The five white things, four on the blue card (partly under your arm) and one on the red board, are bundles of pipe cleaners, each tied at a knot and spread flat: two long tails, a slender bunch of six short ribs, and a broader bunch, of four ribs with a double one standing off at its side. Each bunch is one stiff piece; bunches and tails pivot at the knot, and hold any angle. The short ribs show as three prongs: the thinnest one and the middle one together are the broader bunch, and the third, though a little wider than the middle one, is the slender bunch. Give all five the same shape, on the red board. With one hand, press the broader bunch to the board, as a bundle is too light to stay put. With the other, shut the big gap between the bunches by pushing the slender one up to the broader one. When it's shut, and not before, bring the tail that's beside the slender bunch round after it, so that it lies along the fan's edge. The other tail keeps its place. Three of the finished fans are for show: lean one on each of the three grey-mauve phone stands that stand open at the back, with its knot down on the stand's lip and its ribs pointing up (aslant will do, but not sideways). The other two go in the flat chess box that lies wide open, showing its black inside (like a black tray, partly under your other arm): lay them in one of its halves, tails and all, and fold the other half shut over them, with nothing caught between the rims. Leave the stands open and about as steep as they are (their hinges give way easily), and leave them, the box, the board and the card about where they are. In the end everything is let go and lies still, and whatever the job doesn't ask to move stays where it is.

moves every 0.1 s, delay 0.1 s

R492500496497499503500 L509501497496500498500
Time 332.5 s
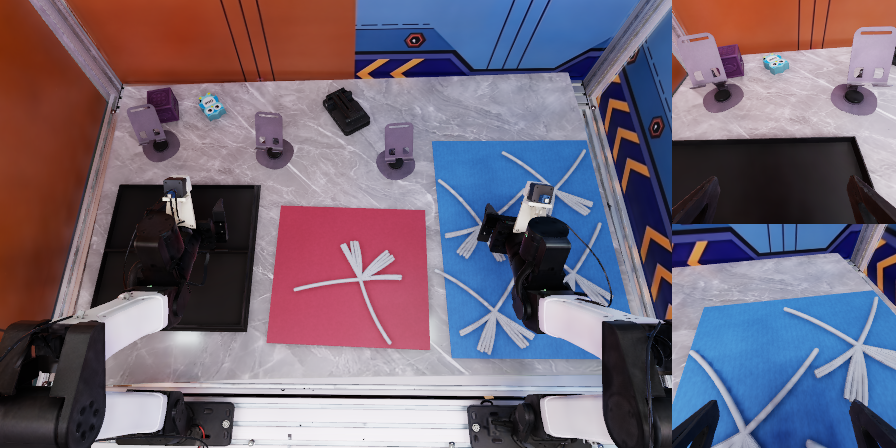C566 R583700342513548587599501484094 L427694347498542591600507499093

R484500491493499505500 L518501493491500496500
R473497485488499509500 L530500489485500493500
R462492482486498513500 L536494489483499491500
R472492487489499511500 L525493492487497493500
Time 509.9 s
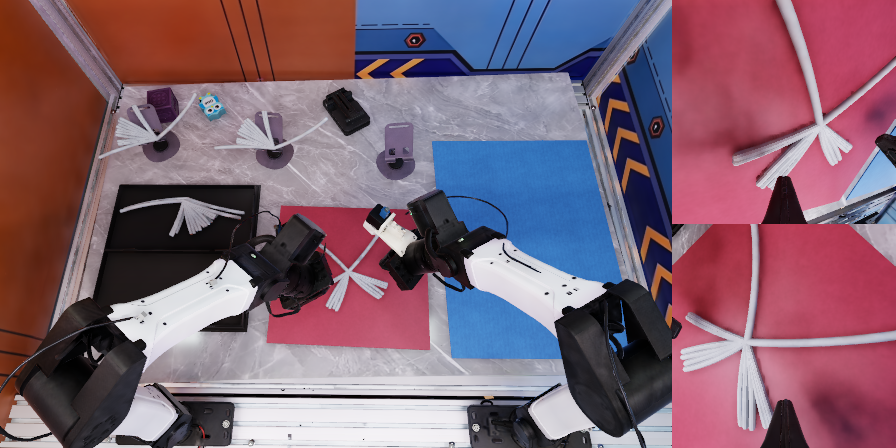C566 R519708317448584516561524575000 L491708307541590514583457535000

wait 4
R500505501 L498507501
R500509501 L498511503
R500512502 L498514504
R500513503 L500511506
R499511504 L501507507
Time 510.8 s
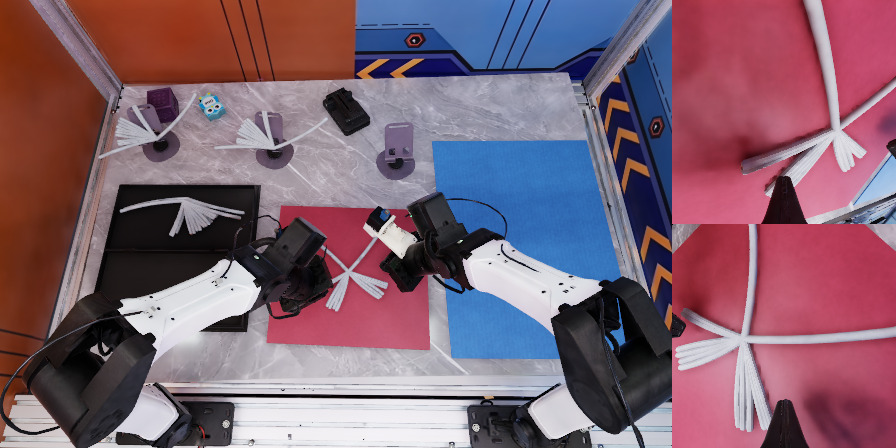C566 R519710317448584515561525575000 L490712306539591512584459536000

R498509505 L502505508
R498508505 L501506507
R498509504 L500507507
R498509504 L500506506
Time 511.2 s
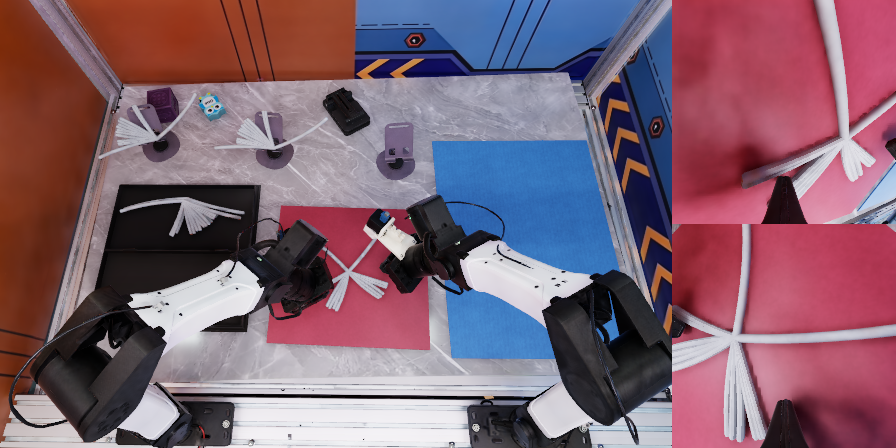C566 R519713317448584515562525575000 L491714306540591512584459536000

R498506503 L500505506
R498504504 L498504504
R498502503 L497505503
R498502503 L497504502
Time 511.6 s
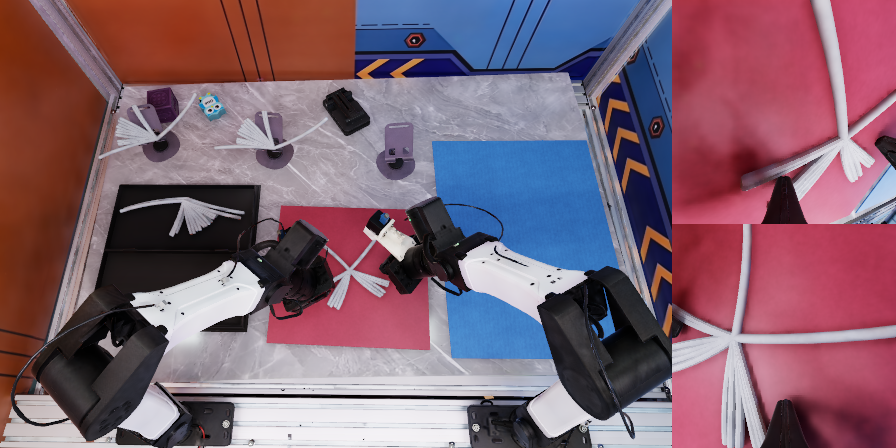C566 R519715317448584515562525575000 L491714307541590513583457535000

R499502502 L497504502
R499502502 L497504502
R499502502 L497504501
R499501501 L497504501
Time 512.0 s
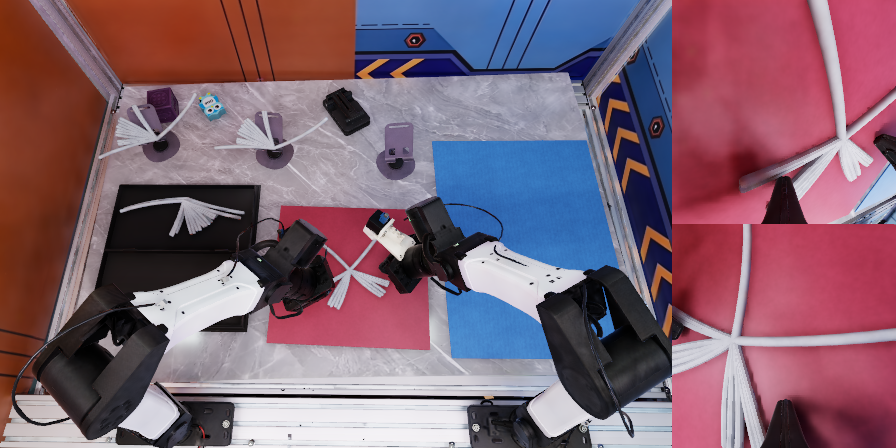C566 R519715317448584515562524575000 L492714307542590513583456534000

L496504500
L496504500
L496504500
R501499495 L496504500
R502497491 L496504500
R502498485 L496504500
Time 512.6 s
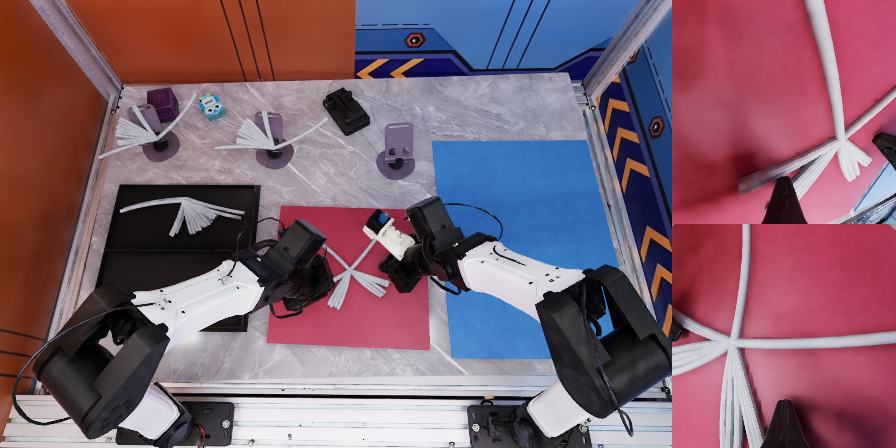C566 R519715318448584516561524575000 L492714307543589513583455534000

R501498480 L496504500
R499498476 L496504500
R495499475 L496504500
R491499476497499500500 L496504500
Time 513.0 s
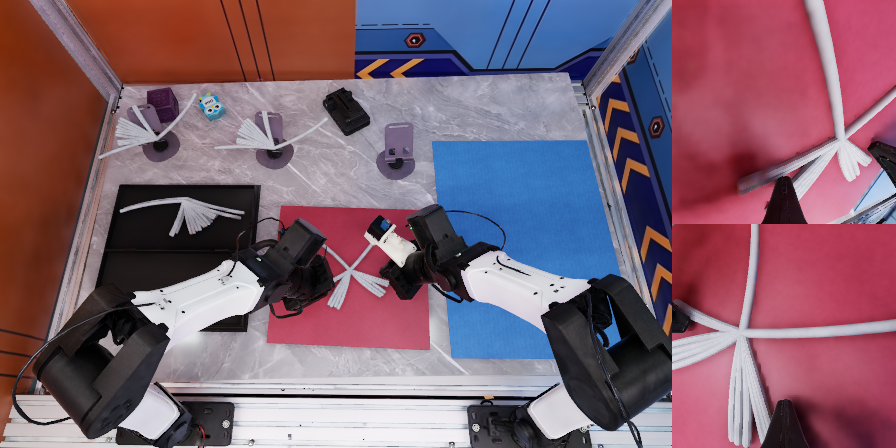C566 R519715314447583517562523575000 L492714307543589513583455534000

R489498478 L496504500
R488498479 L496504500
R487498479 L496504500
R486498479 L496504500
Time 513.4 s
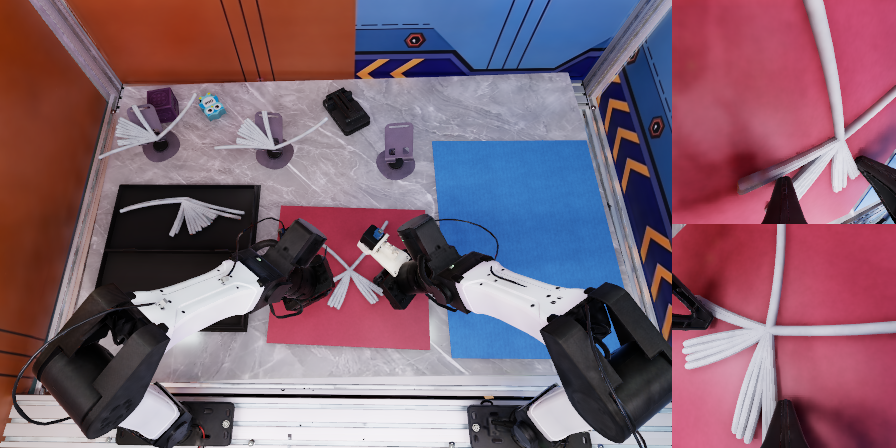C566 R515715309447583516561524576000 L492714307543589513583455534000

R486498480 L496504499
R486498481 L496504499
R486498481 L496504500
R487498483 L496504500
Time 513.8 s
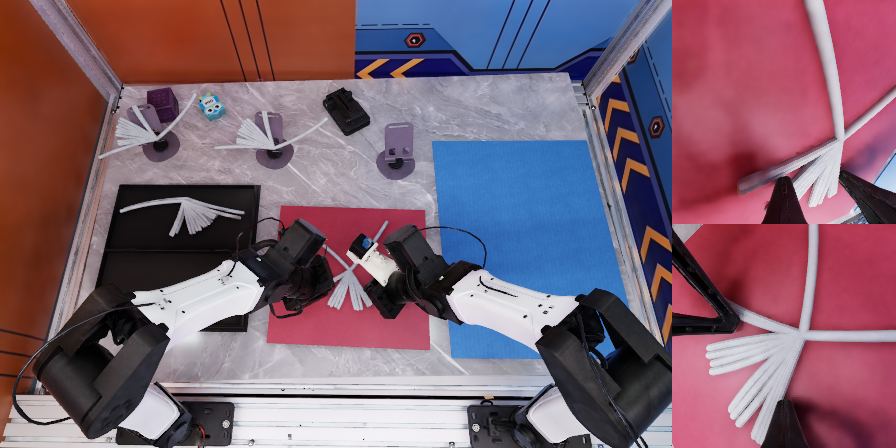C566 R510715306447583516561524576000 L492714307543589513583455534000

R487498484 L496504500499499503500
R492498488 L496504499
R495498491 L496504499
R501495495 L496504499
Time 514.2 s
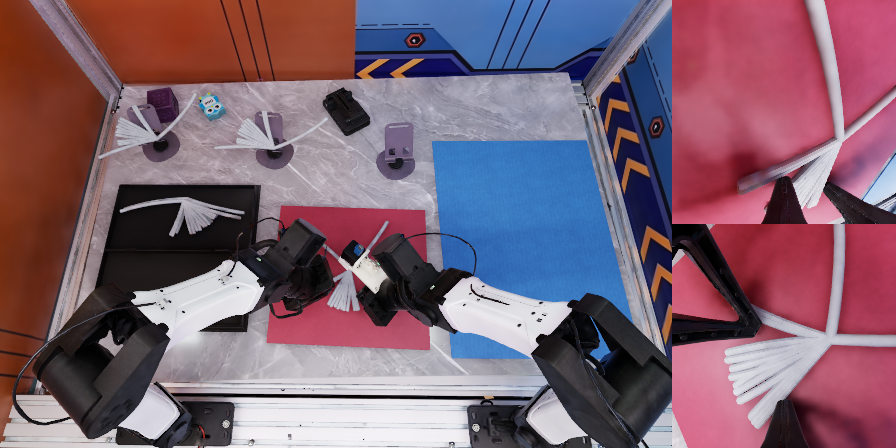C566 R507715303448584516562524575000 L492714308543589513583455534000

R504493497 L496504499
R507486500 L496504500
R510480502 L496504499
R511475507 L496504499
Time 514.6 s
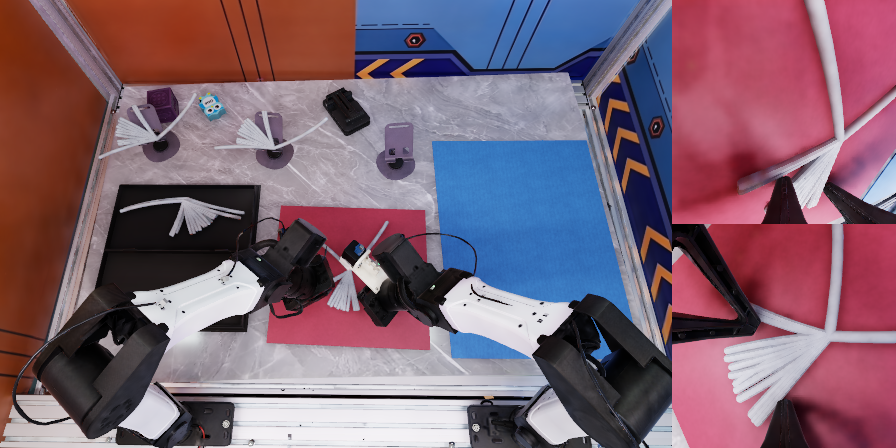C566 R509715303449584515562524574000 L492714308543589513583455534000

R507471514501498502500 L496504499499499503500
R501468525502497503500 L496504499
R498468531503496503500 L496504499
R493473532502496503500 L496504499
